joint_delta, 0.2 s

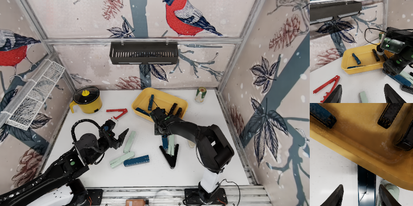R joints 36 101 66 -35 15 31, 339 -106 61, 42 1 -91, 3 -100 0, 51. L joints -47 44 29 7 -13 7, 246 100 256, 83 -54 -15, -56 -82 -16, 60. Camera -128 -54 869, 65 -1 -76, -1 -100 0

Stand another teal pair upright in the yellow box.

R493524484525502503501 L535575469688550369500
